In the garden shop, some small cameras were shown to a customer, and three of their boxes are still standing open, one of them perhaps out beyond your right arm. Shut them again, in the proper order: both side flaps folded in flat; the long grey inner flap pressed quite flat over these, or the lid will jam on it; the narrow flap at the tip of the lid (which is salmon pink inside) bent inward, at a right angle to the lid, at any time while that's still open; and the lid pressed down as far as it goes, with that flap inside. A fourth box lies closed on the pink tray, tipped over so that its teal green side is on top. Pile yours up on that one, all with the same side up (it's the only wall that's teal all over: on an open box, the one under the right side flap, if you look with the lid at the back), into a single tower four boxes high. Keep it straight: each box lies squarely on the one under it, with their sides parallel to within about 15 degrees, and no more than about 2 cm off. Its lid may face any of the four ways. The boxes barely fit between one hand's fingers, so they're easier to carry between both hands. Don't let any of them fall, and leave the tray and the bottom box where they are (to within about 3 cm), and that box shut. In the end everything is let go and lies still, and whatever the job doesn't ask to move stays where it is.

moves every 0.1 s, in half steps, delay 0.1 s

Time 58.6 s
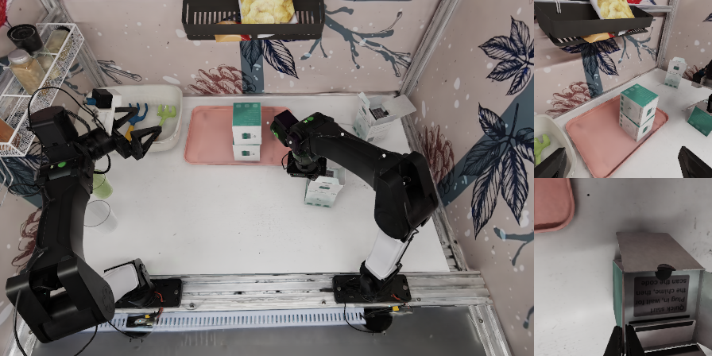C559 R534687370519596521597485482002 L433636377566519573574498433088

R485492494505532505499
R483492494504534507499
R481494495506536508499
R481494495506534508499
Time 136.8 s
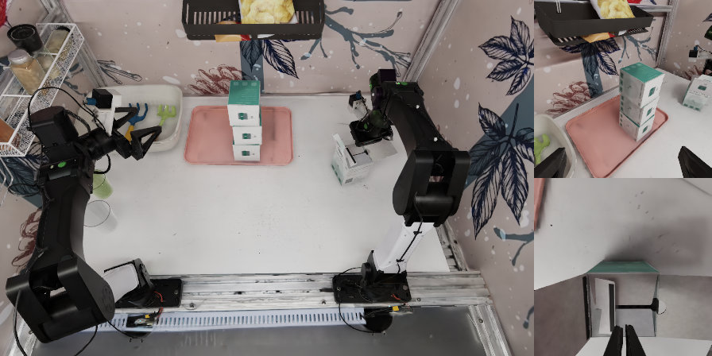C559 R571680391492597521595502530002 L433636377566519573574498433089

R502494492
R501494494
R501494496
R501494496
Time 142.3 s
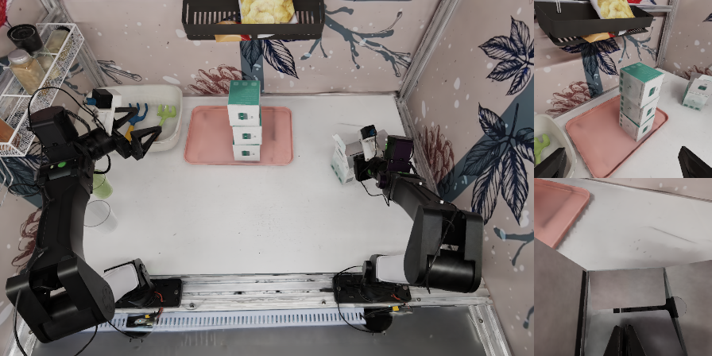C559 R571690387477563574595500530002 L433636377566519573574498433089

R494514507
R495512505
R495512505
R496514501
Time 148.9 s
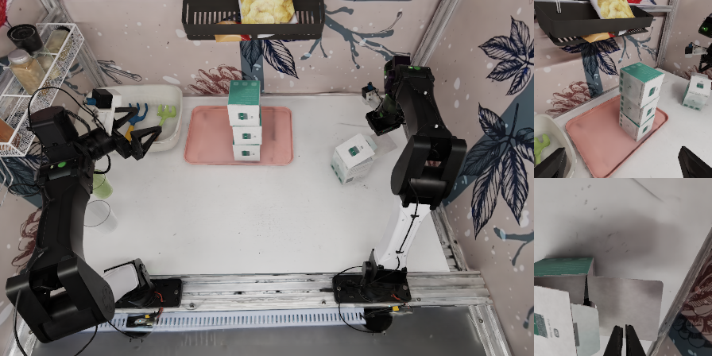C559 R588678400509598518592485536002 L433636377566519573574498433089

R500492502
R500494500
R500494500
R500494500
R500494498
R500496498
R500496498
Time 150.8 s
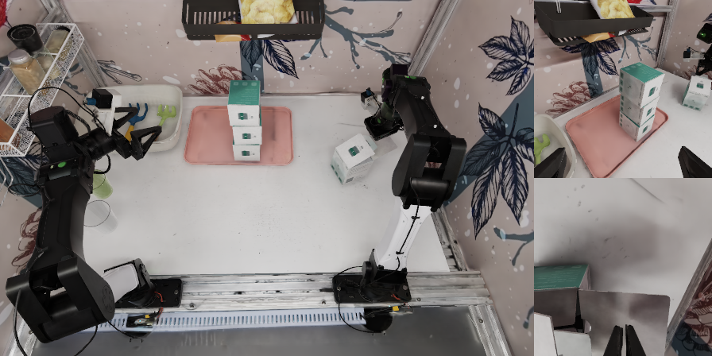C559 R589685401510597520592483534002 L433636377566519573574498433089

R473510492
R468504488
R464506487
R468512486
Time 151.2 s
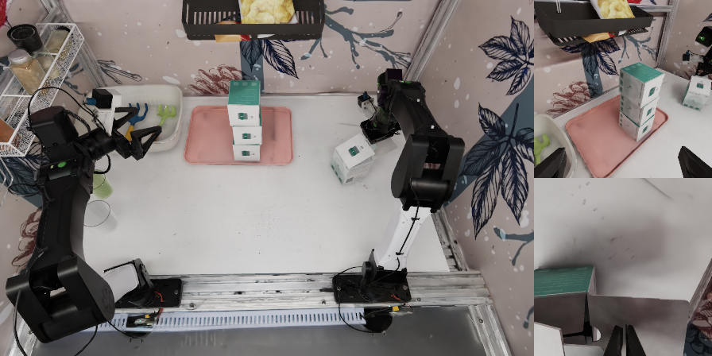C559 R586687400510597521593484533002 L433636377566519573574498433089

R471516485
R471518485
R477514484496498499500
R483512484494496499500
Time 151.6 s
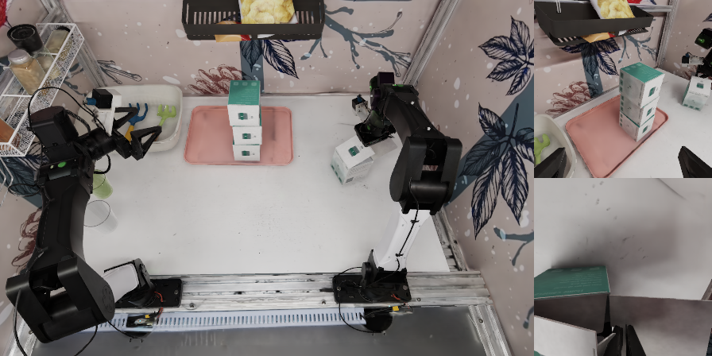C559 R582688399509597520593484533002 L433636377566519573574498433089

R504494484492496500500
R515480481488498499500
R513442489492498500500
R507412498496500499500
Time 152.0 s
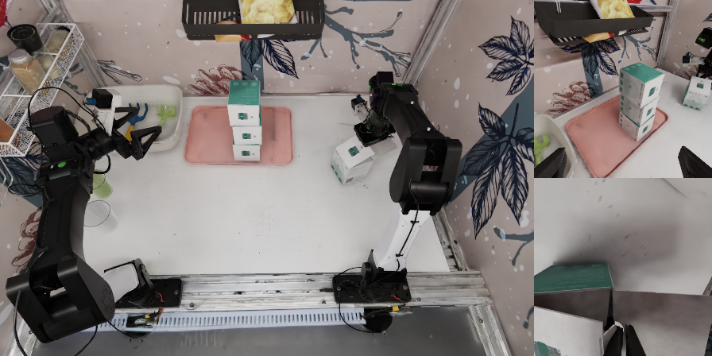C559 R583686398510598519593484533002 L433636377566519573574498433089

R489434493
R478474480490498500500
R474512469484498500500
R472514473486496499500
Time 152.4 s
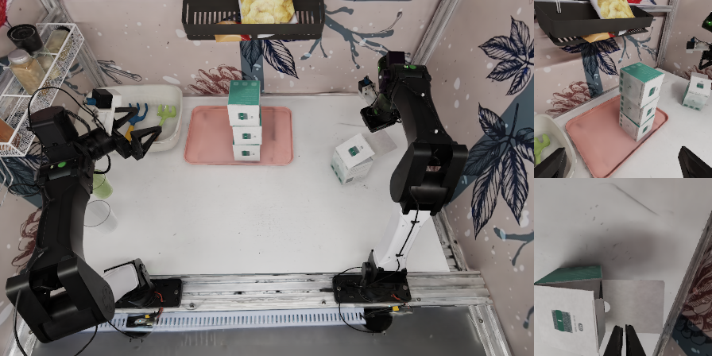C559 R583673400510597524593483532002 L433636377566519573574498433089

R474510481490498500500
R477506484492498498500
R479504485494498499500
R479500485
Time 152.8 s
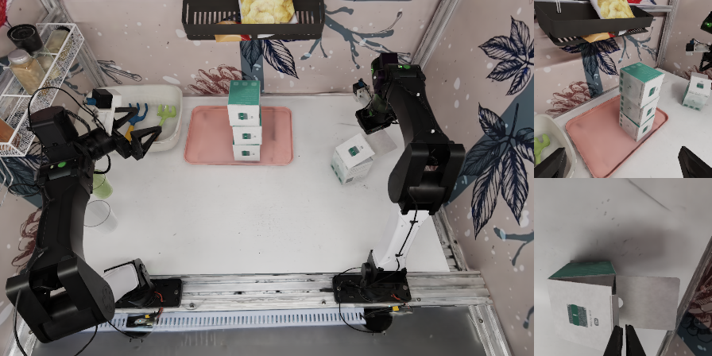C559 R579673398509597522593484533002 L433636377566519573574498433089

R483500486
R489502487
R493504488
R495504488
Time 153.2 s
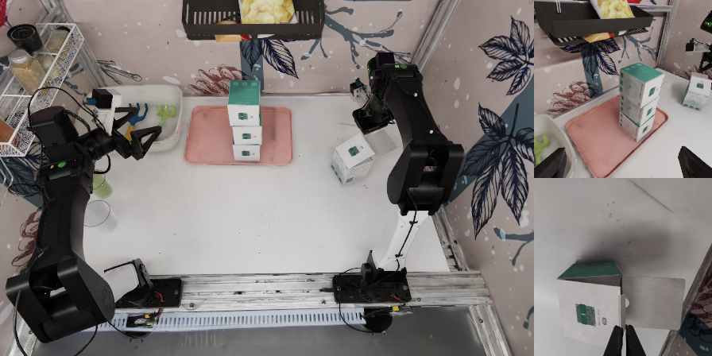C559 R577672398508597522593484534002 L433636377566519573574498433089

R496504489
R496504489
R496504491
R498504493
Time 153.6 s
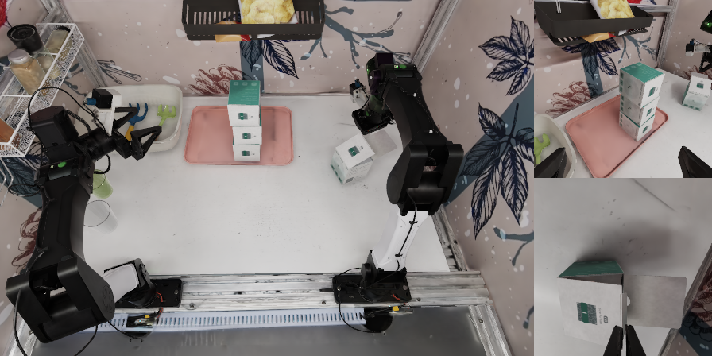C559 R577673397509597521593484534002 L433636377566519573574498433089

R499502494
R501502496
hold
hold
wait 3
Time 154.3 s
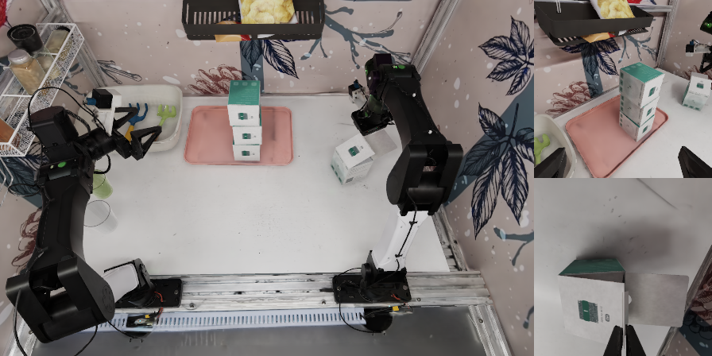C559 R577673397510597520593484534002 L433636377566519573574498433089

R499496504515496508500
R498490508532494514500
R501484502544492521500
R504472509557490526500
R506470508561488529500
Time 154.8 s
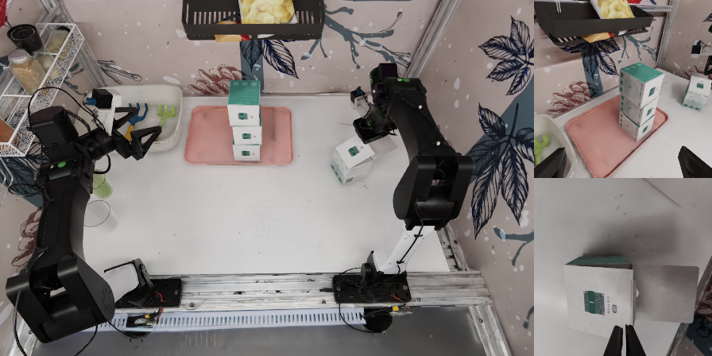C559 R577674391504596528593486534002 L433636377566519573574498433089

R505472505563486529500
R503474505563484529500
R503472505565482530500
R502472507565482528500
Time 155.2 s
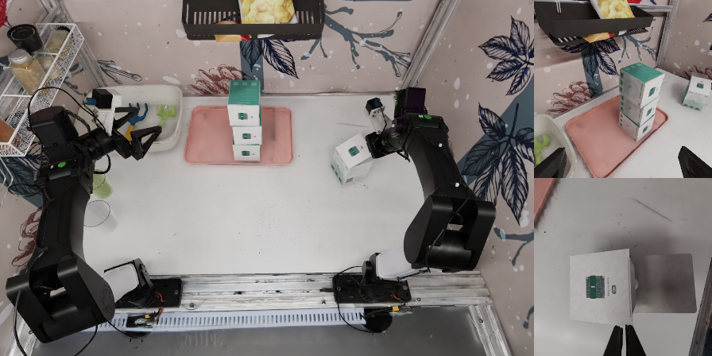C559 R580674384491586551594491532002 L433636377566519573574498433089

R501472506568482526500
R500476508568482525500
R500478508571482523500
R502484511569482521500
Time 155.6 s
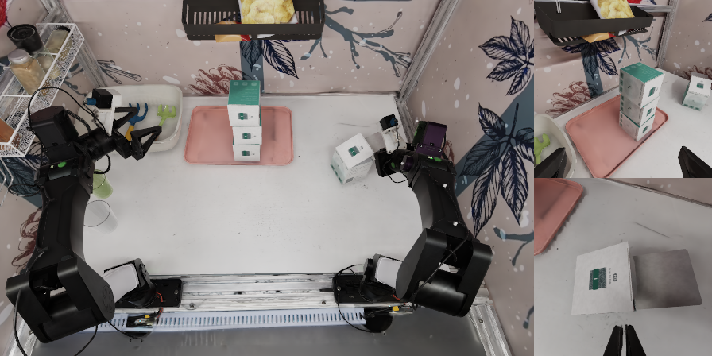C559 R582676379480568570595496531002 L433636377566519573574498433089

R504490507567484520500
R504490511559486518500
R502488511554488515500
R500480516551488512500
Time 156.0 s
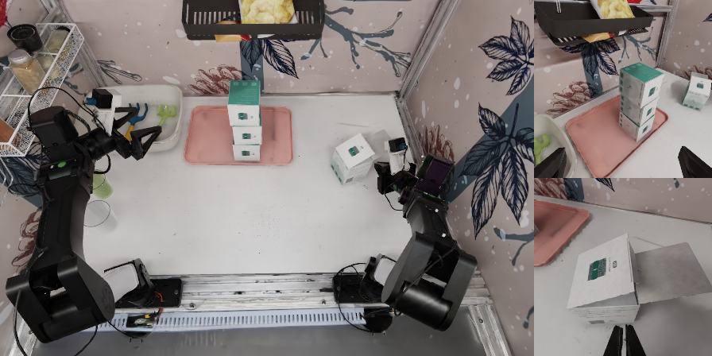C559 R583683376472548583595501532002 L433636377566519573574498433089

R501486515545490511500
R503488515539492507500
R501486515538492505500
R503476515531494501500
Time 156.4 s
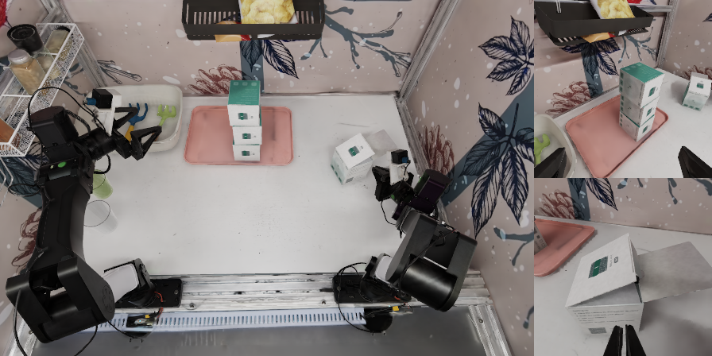C559 R583688376467534588594504533002 L433636377566519573574498433089

R500476516525494498500
R500476518521494497500
R498492518515496499500
R495502513508496500500
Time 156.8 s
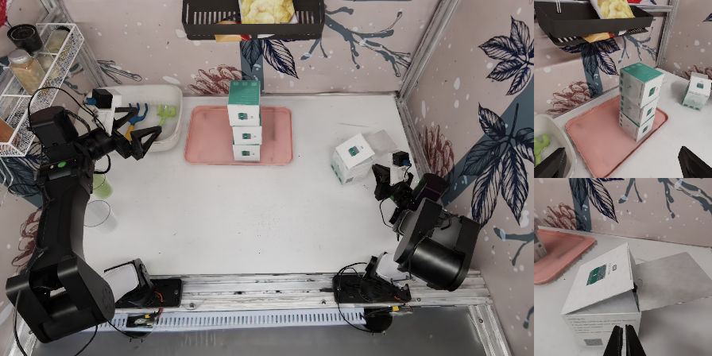C559 R583687378467526591594503534002 L433636377566519573574498433089

R493502513508496500500
R494502515509496498500
R497504514506498499500
R500500510507498498500
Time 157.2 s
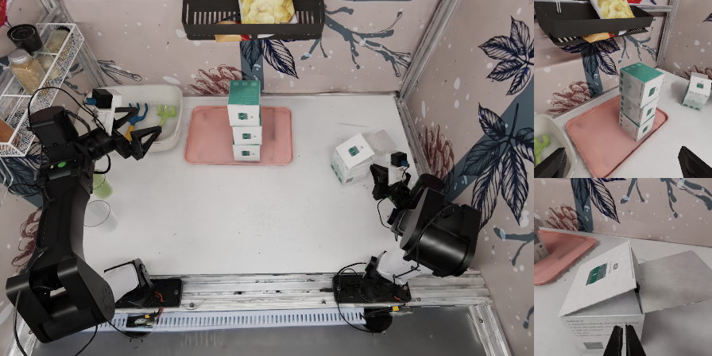C559 R582689379465525590594504535002 L433636377566519573574498433089

R500494508507500498500
R501496506505500497500
R499498506
R501498504
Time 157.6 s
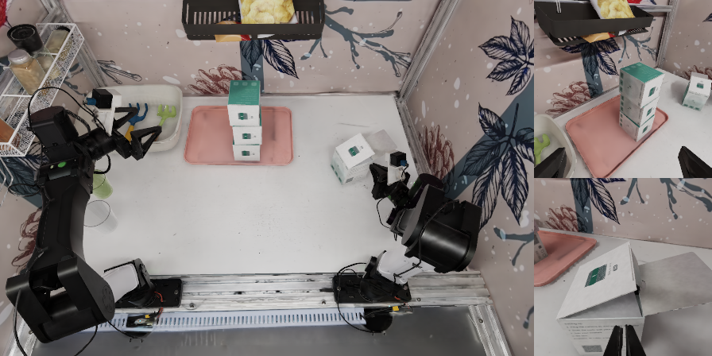C559 R582689380465524591594503535002 L433636377566519573574498433089

R501500504
hold
hold
hold
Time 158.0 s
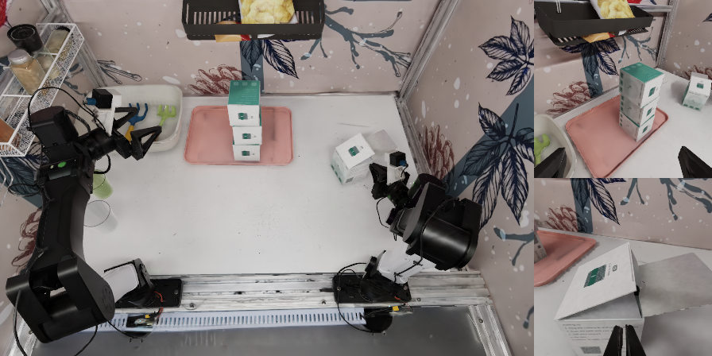C559 R582689380465523591594502535002 L433636377566519573574498433089

hold
hold
hold
R499498512
R499496522502502500500
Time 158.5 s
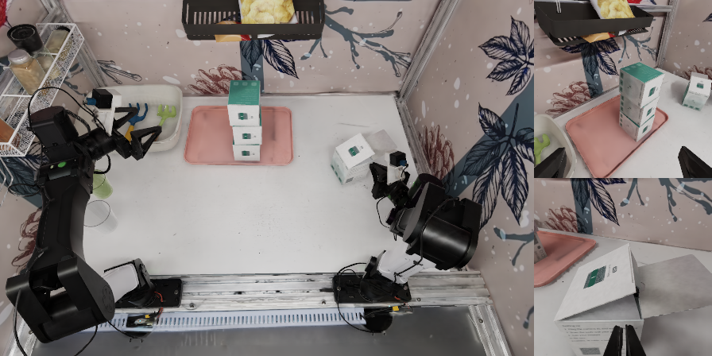C559 R582689380465523591594502535002 L433636377566519573574498433089

R496496532
R499492539
R499490539504502499500
R499492537502502499500
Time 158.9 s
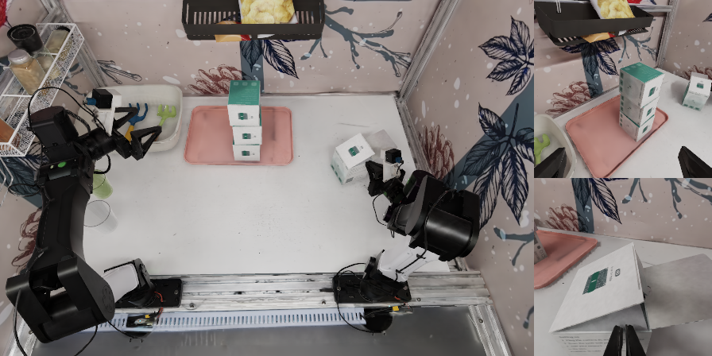C559 R580690384464524590593503536002 L433636377566519573574498433089

R494488523500502500500
R489484510498502501500
R485476501496504501500
R481468495
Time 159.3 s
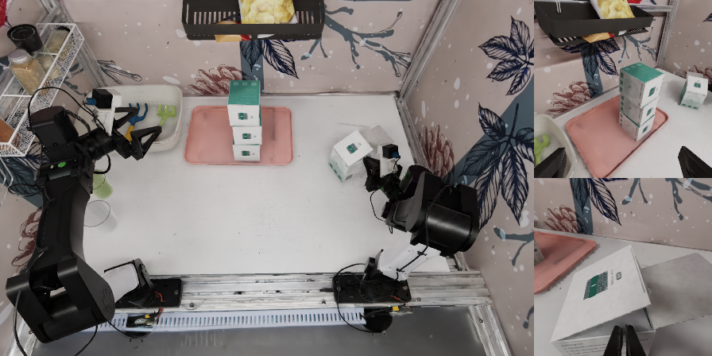C559 R578689387464524590593503536002 L433636377566519573574498433089

R475468492
R470476487496506501500
R465486483496508501500
R462492479496508501500
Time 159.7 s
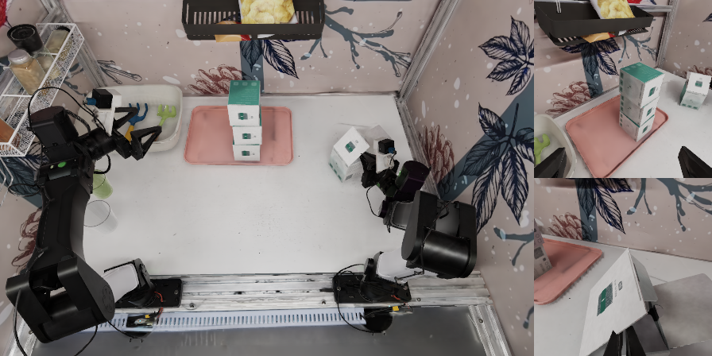C559 R573682386464522591593501536002 L433636377566519573574498433089

R454502477496502501500
R448506475496498501500
R486508474496494501500
R525508473498492501500
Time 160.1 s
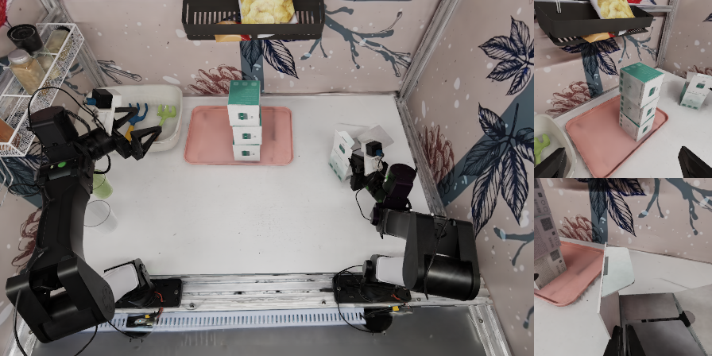C559 R563681382462522590592501539002 L433636377566519573574498433089

R567502479500498500500
R575500481503498497500
R570496482505498495500
R568504498507500496500
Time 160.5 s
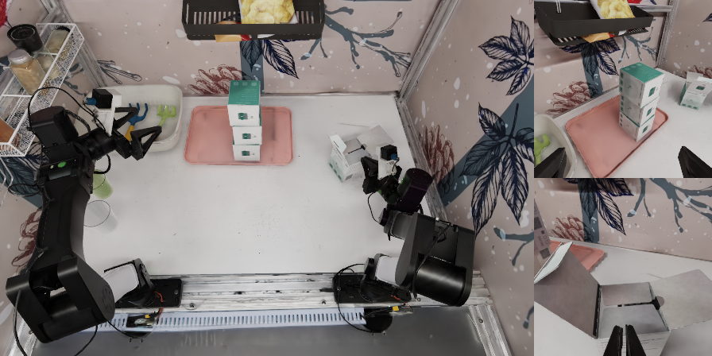C559 R575681380466521592594501534002 L433636377566519573574498433089

R569506514510504494500
R572506527513506491500
R550488524515504489500
R552490525513504489500
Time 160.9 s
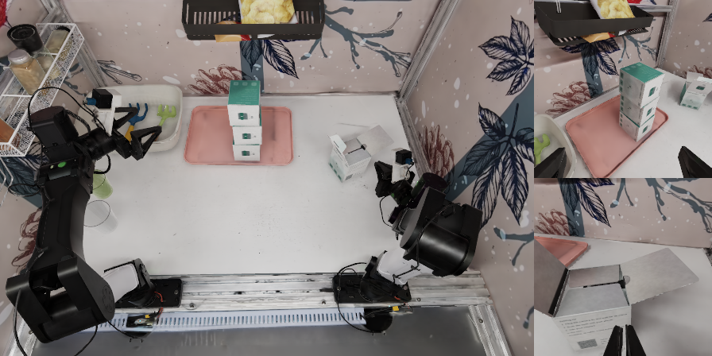C559 R587687381471523593596504529002 L433636377566519573574498433089

R552500525511504490500
R562516525505508495500
R555518521503506497500
R540510522505504495500
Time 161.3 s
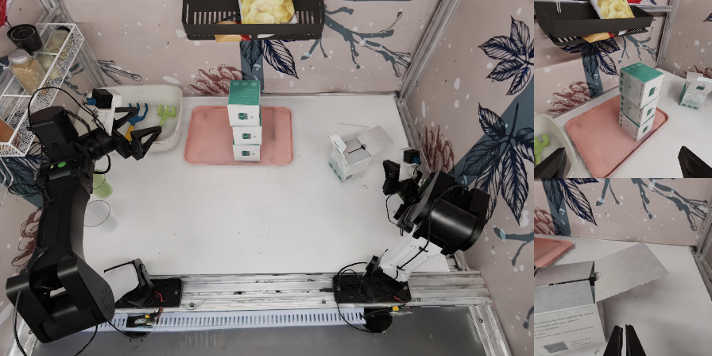C559 R594691384475523594597503525002 L433636377566519573574498433089

R530506522506502493500
R522506520505500495500
R521504517503500495500
R521502515503502495500
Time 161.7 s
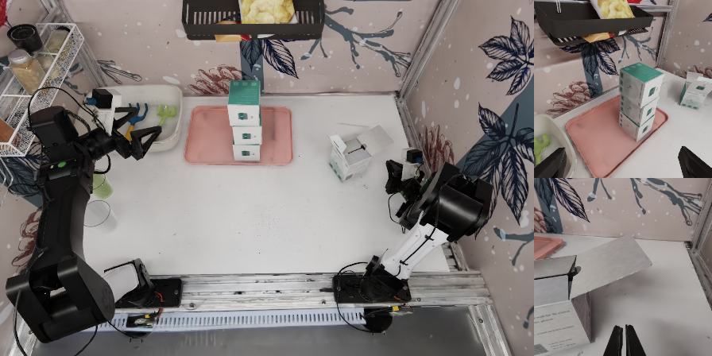C559 R598694387476523594597504523002 L433636377566519573574498433089

R521502513
R520506513
R521506513
R520504511503502497500
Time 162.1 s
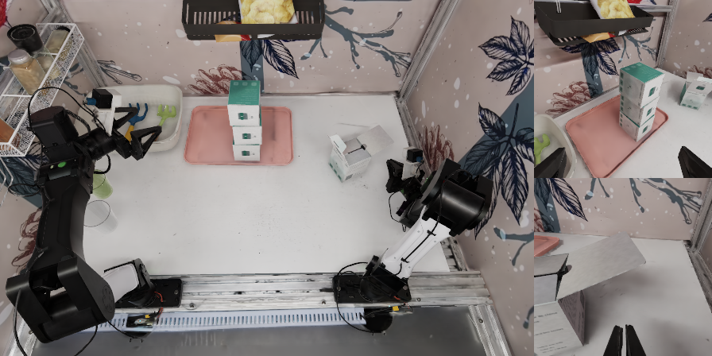C559 R599696389476523594597504523002 L433636377566519573574498433089

R519498509
R515494506
R514494503
R514494503
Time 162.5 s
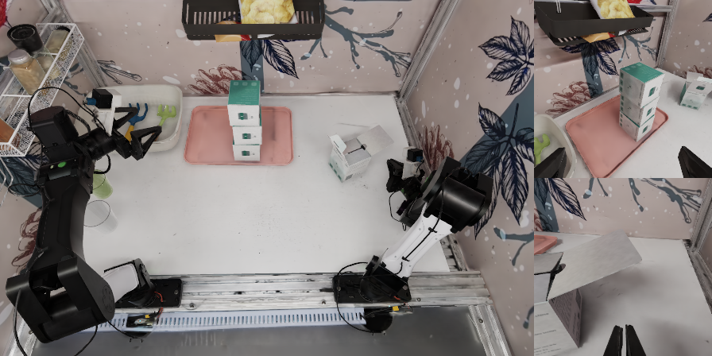C559 R600697390476523594597504523002 L433636377566519573574498433089

R514494503
R510496502
R506500501
hold
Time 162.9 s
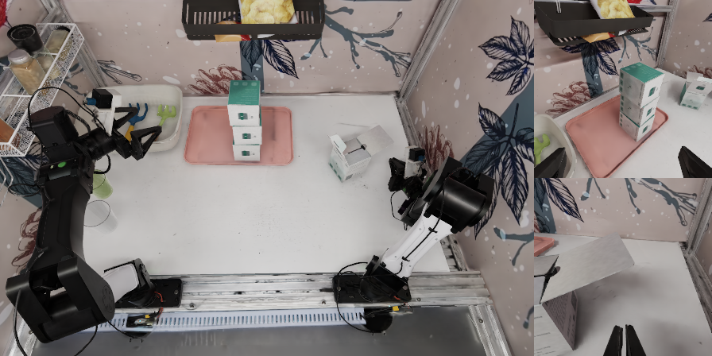C559 R602696390477522595597503523002 L433636377566519573574498433089

hold
hold
hold
hold
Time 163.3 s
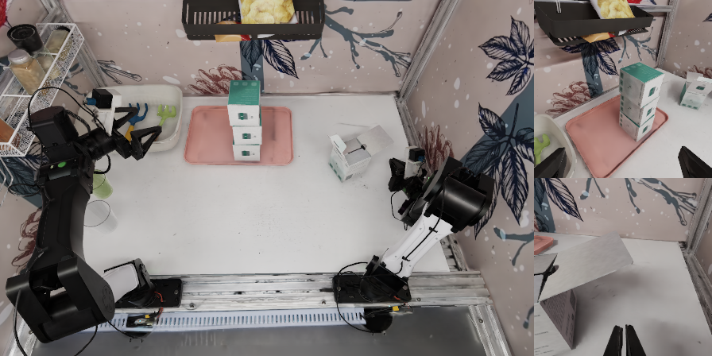C559 R602696390478522595597502522002 L433636377566519573574498433089

R496504516500494500500
R494510534498488500500
R491512547498488501500
R483514547495488503500
R472514539495492505500
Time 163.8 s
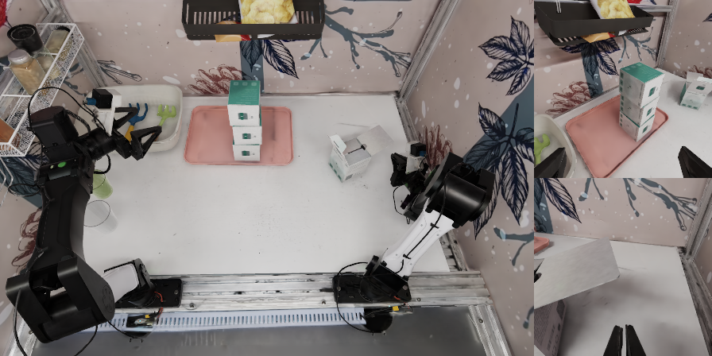C559 R604696396475521595597500525002 L433636377566519573574498433089

R474514533495496505500
R474516531492500506500
R476516531492500506500
R479504520490502506500
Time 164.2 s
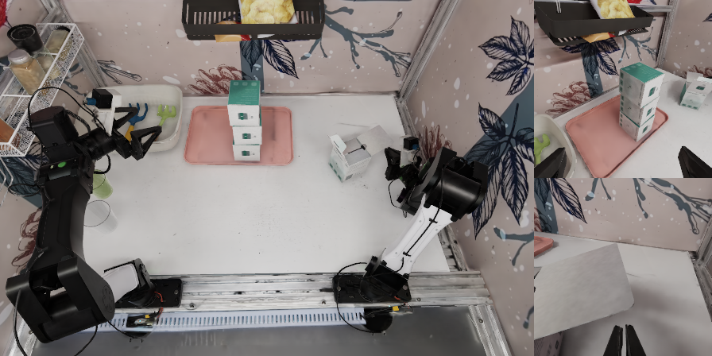C559 R600697401472521594596499529002 L433636377566519573574498433089

R480494506490502508500
R479478495490504508500
R476456490492504506500
R461448482495504505500
